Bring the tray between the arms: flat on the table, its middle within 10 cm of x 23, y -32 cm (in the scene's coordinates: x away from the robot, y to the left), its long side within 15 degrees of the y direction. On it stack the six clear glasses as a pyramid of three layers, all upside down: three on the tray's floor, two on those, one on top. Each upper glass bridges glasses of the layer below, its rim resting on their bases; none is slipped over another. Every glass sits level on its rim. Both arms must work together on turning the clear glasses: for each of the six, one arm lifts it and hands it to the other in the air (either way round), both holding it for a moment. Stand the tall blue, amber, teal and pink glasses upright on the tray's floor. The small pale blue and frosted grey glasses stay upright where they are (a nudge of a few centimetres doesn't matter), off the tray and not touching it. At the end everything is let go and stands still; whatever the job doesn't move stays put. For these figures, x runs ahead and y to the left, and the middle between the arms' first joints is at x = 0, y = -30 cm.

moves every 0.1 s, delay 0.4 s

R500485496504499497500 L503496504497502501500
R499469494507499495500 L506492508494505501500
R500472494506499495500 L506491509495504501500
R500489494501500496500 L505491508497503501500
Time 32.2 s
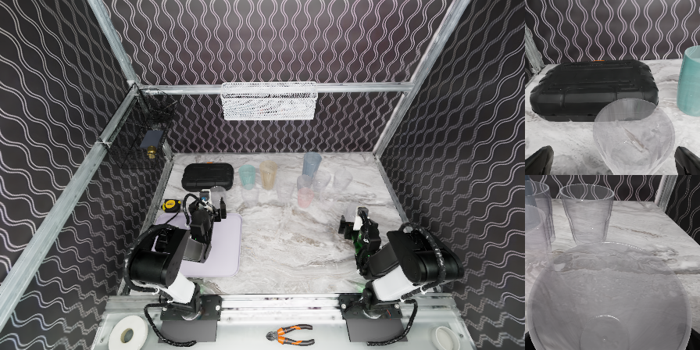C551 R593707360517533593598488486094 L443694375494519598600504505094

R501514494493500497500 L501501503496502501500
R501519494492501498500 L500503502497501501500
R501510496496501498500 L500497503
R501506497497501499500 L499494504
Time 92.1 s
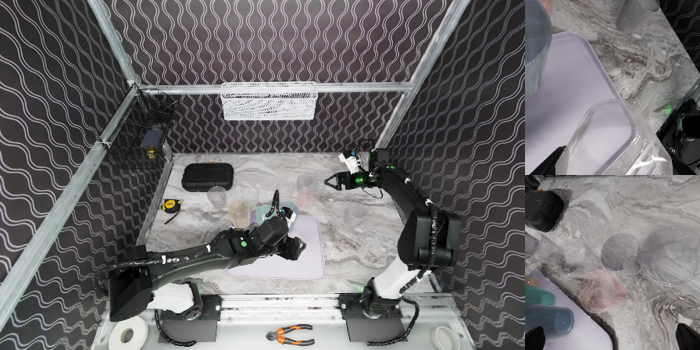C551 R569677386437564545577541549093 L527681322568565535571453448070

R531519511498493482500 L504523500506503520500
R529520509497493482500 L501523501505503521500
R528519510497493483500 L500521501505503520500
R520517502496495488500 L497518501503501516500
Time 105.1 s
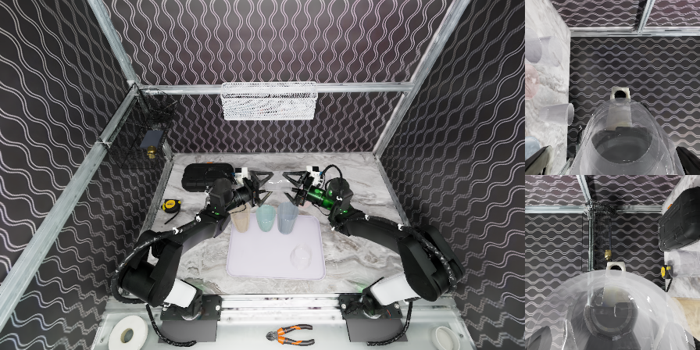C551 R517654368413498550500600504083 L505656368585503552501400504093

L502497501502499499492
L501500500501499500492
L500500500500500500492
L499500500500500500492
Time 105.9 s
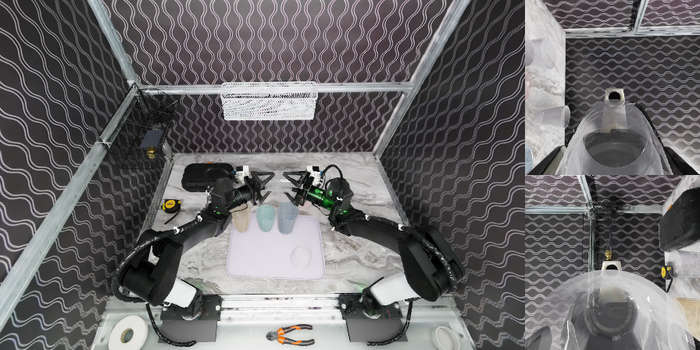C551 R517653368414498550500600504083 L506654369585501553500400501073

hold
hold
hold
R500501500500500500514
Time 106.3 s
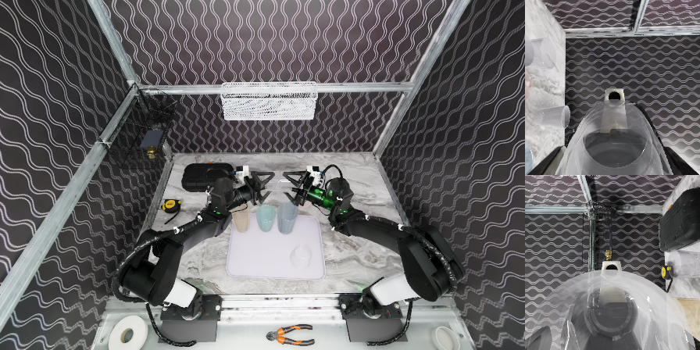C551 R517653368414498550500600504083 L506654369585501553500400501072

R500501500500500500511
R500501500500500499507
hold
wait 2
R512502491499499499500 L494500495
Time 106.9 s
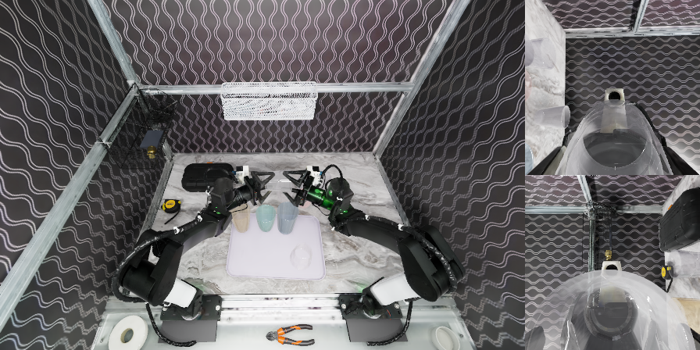C551 R517653368414498550500600504093 L506654369585501553500400501073

R524503482499497499500 L488501491500501500500
R525505481498497499500 L489499491
R529509484501495494500 L486502487501502505500
R527514486503493490500 L487506482502502510500
R529523489505490483500 L488512472504503516500
R528528491506488479500 L490515467505504520500
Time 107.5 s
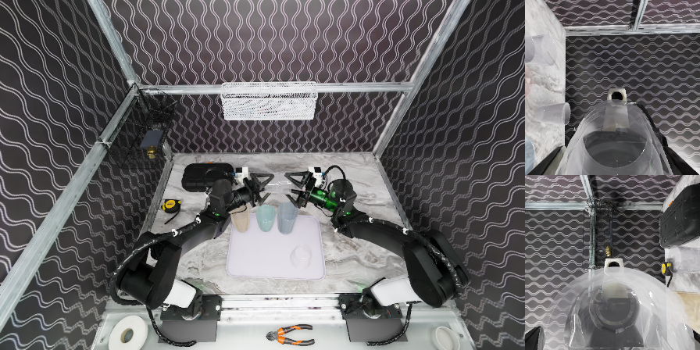C551 R521652364413497548500600505093 L504654366585500552499400501073

R525532496507487477500 L491521465506504524500
R523528500509486476500 L492527463505503527500
R522528504510486476500 L493532461505502530500
R522534507509486476500 L493535461505501531500
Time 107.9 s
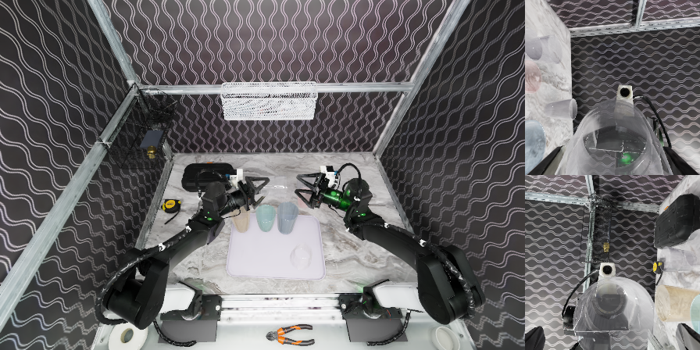C551 R529652363411502546509599512093 L501653361585504552507400497073

R522539510508486476500 L491538463505500532500
R523541510507487476500 L489539464505499532500
R523539511508487476500 L488539466505498532500
R524537511508487477500 L487538467506498532500
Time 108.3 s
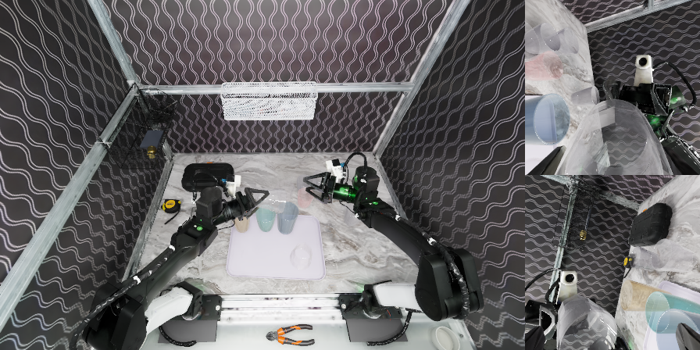C551 R537655366409517539529592528093 L499654348585518550528405486073

R525536512508487477500 L486538470507497532500
R526537514508488476500 L486538473508497532500
R527536515507489476500 L486537477508497532500
R528536515507489476500 L486537481509496532500
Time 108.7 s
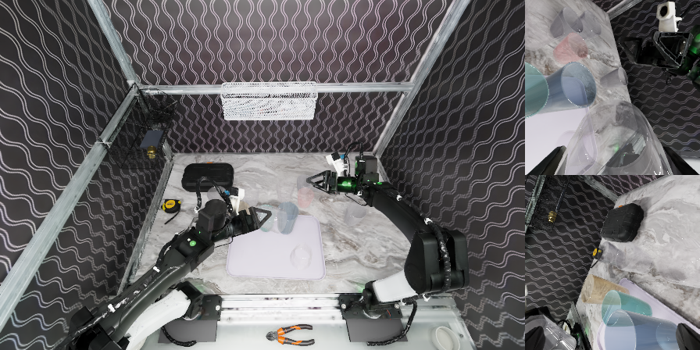C551 R543662373412534533546578543093 L499660335579535550551417477073

R529535517507489476500 L487536487509497532500
R530535517506489476500 L489534491510498532500
R530534518506489476500 L493532497510499531500
R531534518505489476500 L498528500510501530500
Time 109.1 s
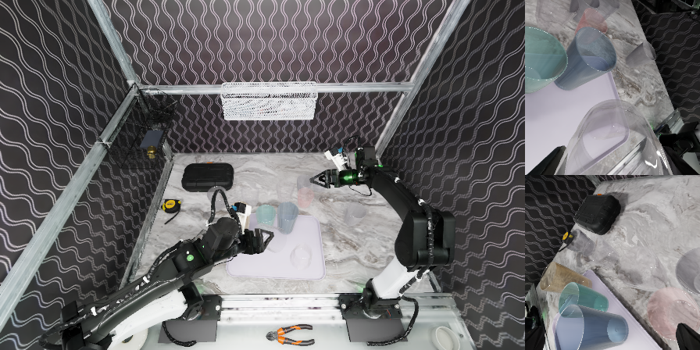C551 R550668381418548530556558559093 L499668322570551550570436468073

R531534519504489476500 L505524504508504528500
R532535520504489476500 L511520508507505526500
R530535517502489477500 L515516512505507522500
R528534513500490479500 L516514512503507519500
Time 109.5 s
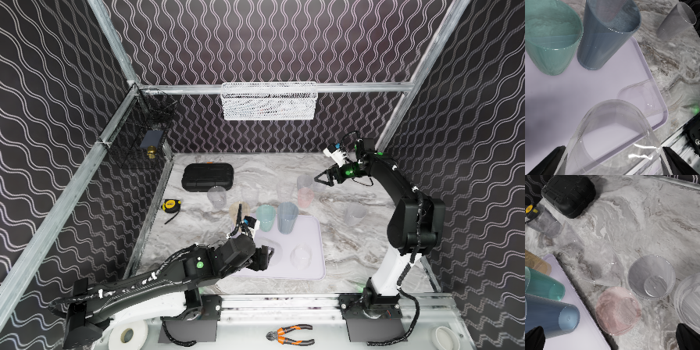C551 R557674390428562531561534572093 L499680316555566552583461461073

R524531509499492482500 L513512512501507516500
R520528505497494486500 L512510510500506512500
R517526501495496490500 L509508509499505510500
R514524500494497492500 L508508507498505508500
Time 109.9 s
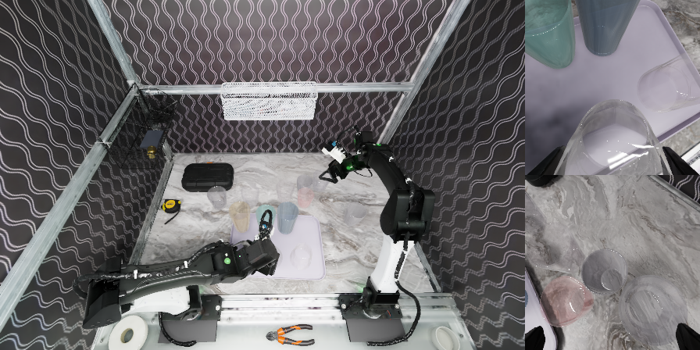C551 R564679399441574532558511581093 L503690317540577551587485454073

R512524498493498494500 L507506506498504507500
R511523498493498495500 L506505505498503506500
R510522497493499496500 L507505505498503506500
R510522497493499496500 L506505505498503506500
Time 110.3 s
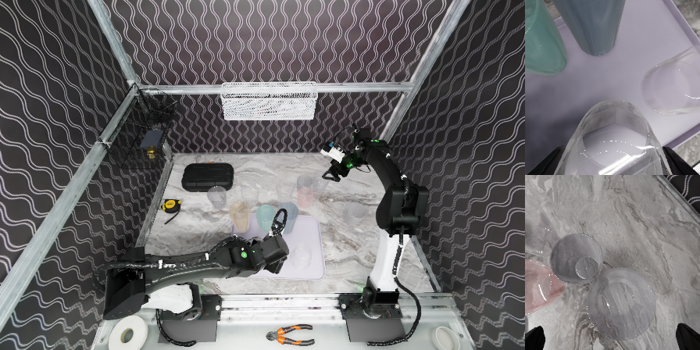C551 R568683404450580533552497586093 L508694320534581548585495448073

R510522497493500497500 L505506505498502506500
R509521496492500498500 L502504504498501505500
R507519494492501499500 L501502502498501504500
R506518492492502500500 L499501502499500503500
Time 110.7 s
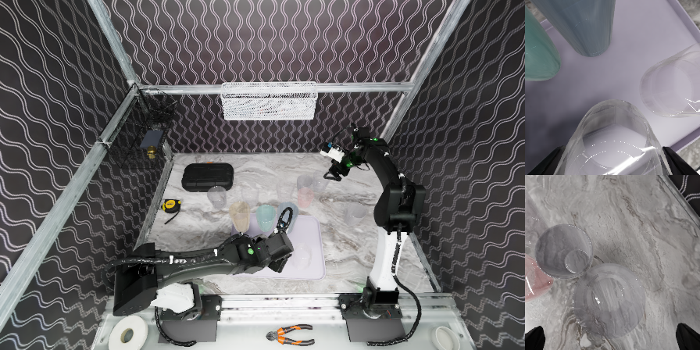C551 R570685406453582533549493587093 L510696320532583546584497445073

R505518491492502501500 L499501502499500503500
R505517491492502501500 L498501502499500503500
R505517491492502501500 L498501502499500503500
R504517491492502501500 L498501502
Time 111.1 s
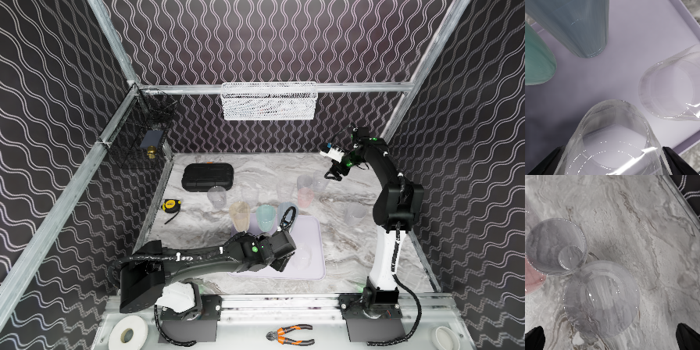C551 R571686407455583533547491588093 L511697321531584544583499444073

R502515492493501501500
R500511494494501501500
R499505497497500501500
hold
R499497501
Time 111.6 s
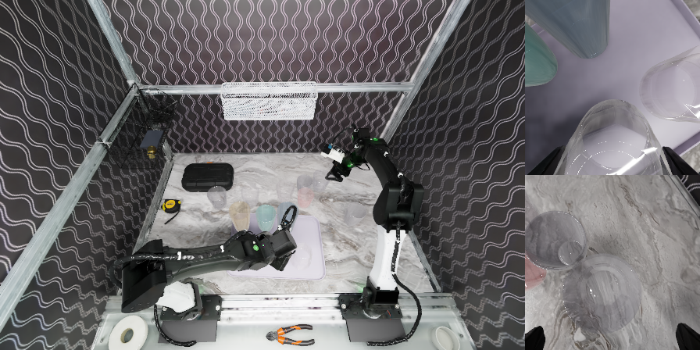C551 R572688406456584530548494587093 L511697322530585544583500444073

R499497501
R499497501
R500497501
R499497501
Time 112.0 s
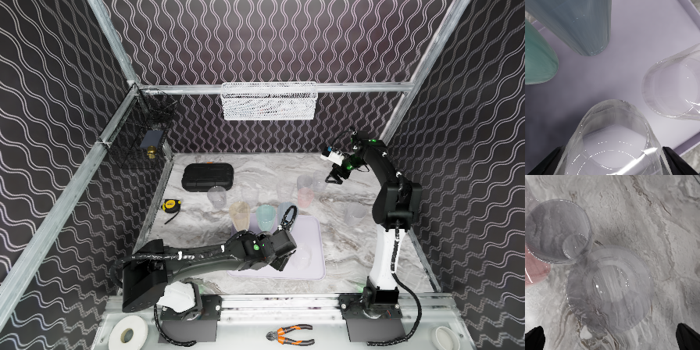C551 R572691405455586526548498587093 L510697321529585543583500444073

R499497501
R499497501
R499497501
R500498501
R500498501
R500498501
R500498501
R500498501
R500498501
R497513501 L501506500
R494527502 L501513500
R494528501 L501513500
R489525507 L498518499
R484522514503500499500 L496522498
R479522515 L495523498
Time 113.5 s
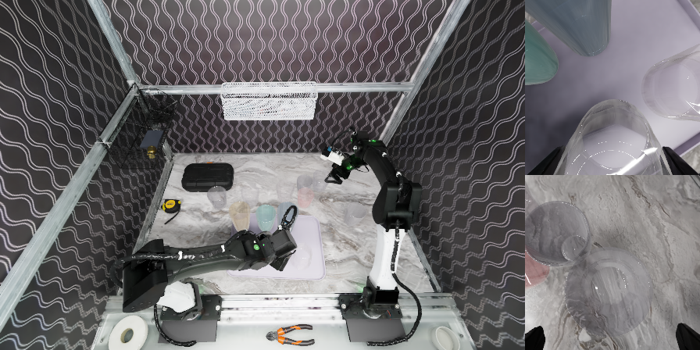C551 R572694405455585526549499587093 L511697322530585544583500444073

R476525513 L495521498
R484522508 L496514498
R493514506 L497509498
R499506506500501498495 L496508498500500501515
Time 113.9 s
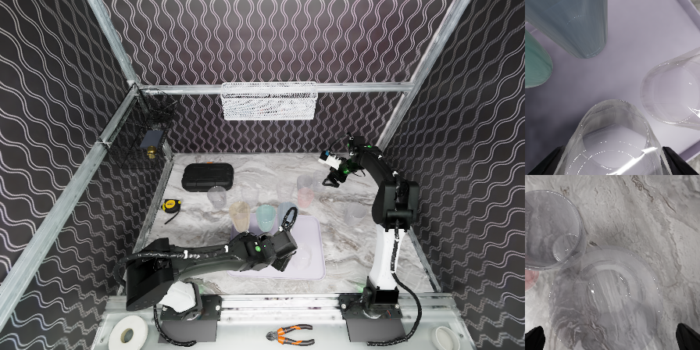C551 R569698407454584529549497587093 L512701322530585544583500444073

R500503506501500498495 L495508498499500501515
R500504504500500498492 L494509497499500502510
R499506500499500498492 L493509497
R499505499499500499492 L493509497
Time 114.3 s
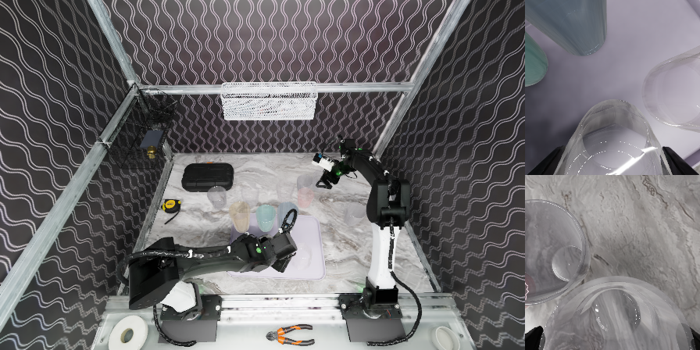C551 R565703408454585527549499587092 L512703322531584544583499444075

R499504498499500499492 L494507497
R499504498499499499495 L496504498
R499504498499499499495 L498502499
R503487497496502502506 L491489491499499502500
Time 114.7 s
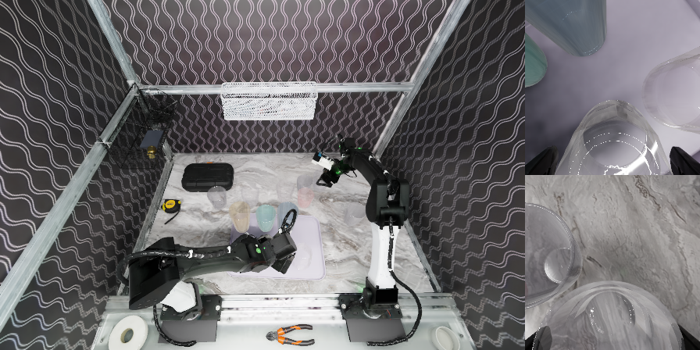C551 R565703409455585528549497587083 L512704322530584544583499444087

R507470496493504504500 L482477483498498504500
R511456492492506508500 L480470484498497501500
R513446488492507510500 L483464490499496496500
R514446481491508513500 L487466497499495493500
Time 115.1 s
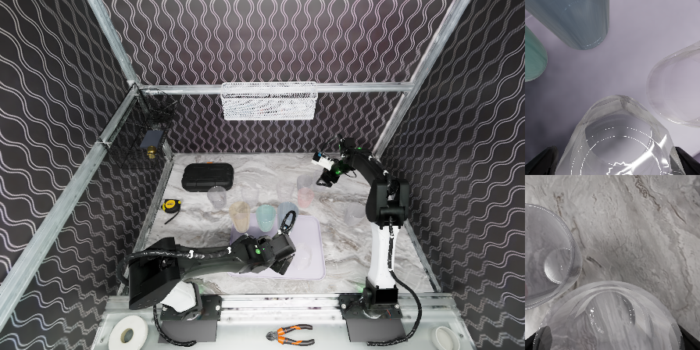C551 R565703410455585528549498587083 L510705322529585543583501444087

R510459482492506511500 L491476498499496494500
R505458478491507516500 L494475501498495489500
R501452474490509520500 L497471503498494483500
R494445472491511525500 L499467507497493477507
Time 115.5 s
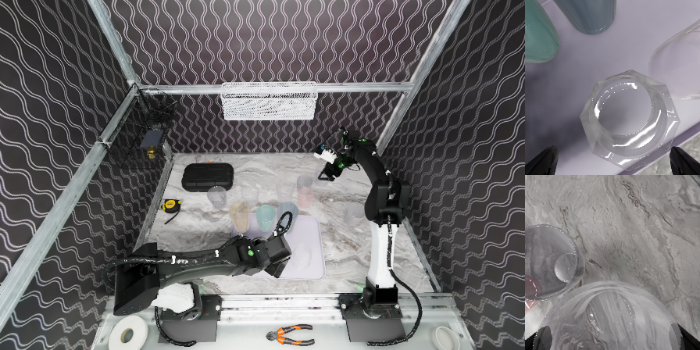C551 R568691410454585526554504584083 L505698317529586542583499445087

R487439472492512527500 L502467508497493474507
R478438471494513529500 L508469511497493472500
R469437471495513530500 L512469512497494471500
R464441473496513530500 L515468515498495470500
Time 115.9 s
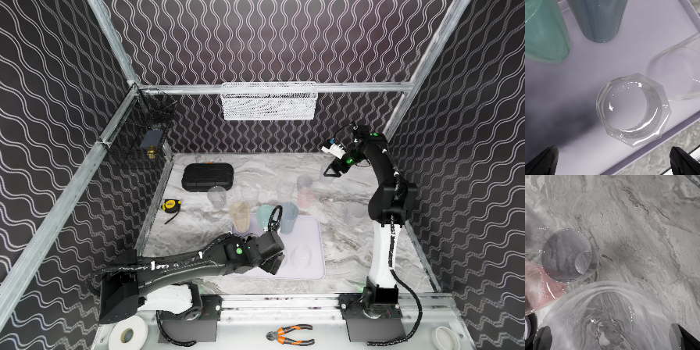C551 R570685406448582522559516579083 L503692318535583543585490449088

R462444479498514530500 L517465517498495469500
R457447482498513530500 L518462518499496468500
R455448483498512531500 L519460518499496467500
R456447485499512531500 L518458519500496467500
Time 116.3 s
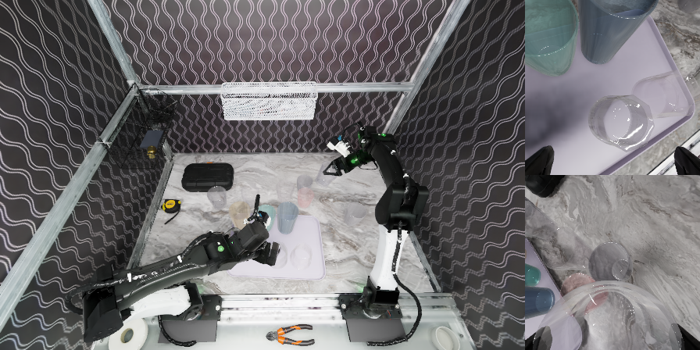C551 R566675398434572522564538567083 L502684323550574544585468457093

R458447486499512531500 L517456520500496466500
R460446486498511531500 L515454521500496466500
R462444487498511530500 L513453521500496466500
R464444486497510530500 L509452522499497466500
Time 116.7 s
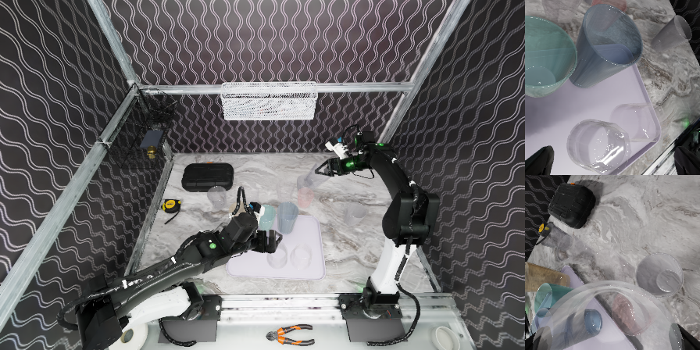C551 R554669391423558526562558552083 L504678329564561547577446465093

R466445484497510529500 L507453523498497466500
R467447483497509529500 L502456524497497467500
R469450482497509529500 L499458523496498468500
R471455482497510528500 L493459522494499468500
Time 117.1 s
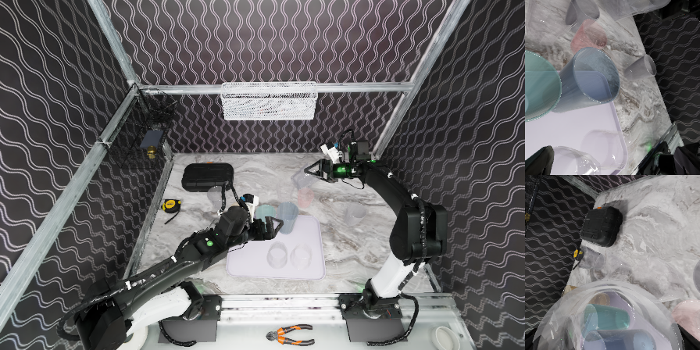C551 R542664386415542532552577536083 L506670336574543551562426472093

R473458482497511527500 L489459522493500469500
R477461483498512525500 L486465520492502472500
R482461486501511523500 L487470515493504476500
R488462489503511520500 L489476510494505480500
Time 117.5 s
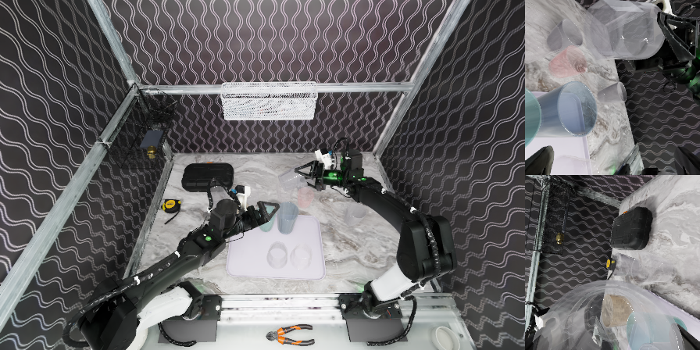C551 R530659379411527536535591520083 L504663346579525556541411482093

R494464492505509517500 L492482505496506484500
R497466494506508515500 L494486503497506487500
R499467494508506513500 L496489501499505489500
R500469494508505511500 L497489501500505491500
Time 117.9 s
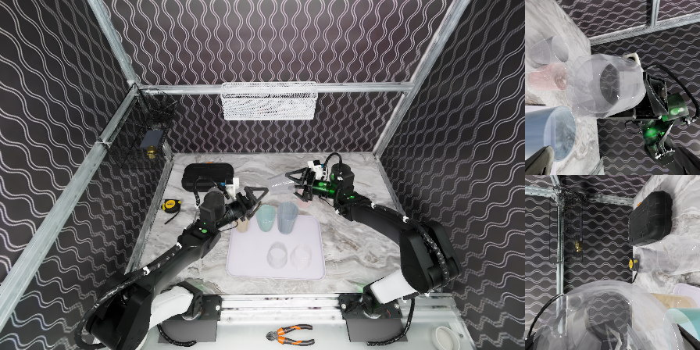C551 R520660372410515541518598503083 L497657356581511558517402495093

R500470494509504510500 L497489500501504492500
R501472494508504509500 L496489501501504493500
R501473493508504509500 L496490501501504494500
R501475493508503508500 L497491501501503494500
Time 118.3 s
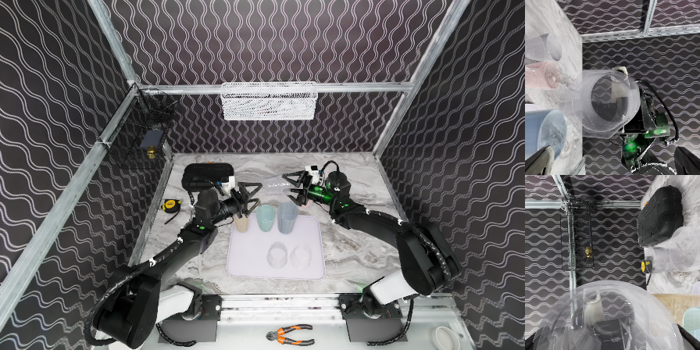C551 R517660371412510546510599498083 L495658358583507556508400501093

R503474495509503507500 L499491499502503495500
R504472497509502506500 L501490497503503496500
R505472498510502505500 L501490497503502497500
R505473497510501505500 L501490497504502498500
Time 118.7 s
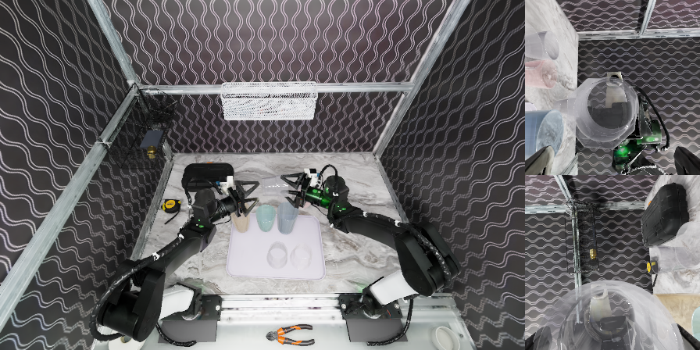C551 R516660369412507548506600496083 L493658360584505555504400504093

R505473496510501505500 L501491498503501498500
R505473496510501505500 L501491498503501498500
R505475496509501504500 L500492498503501499500
R504480497507501503500 L500494498
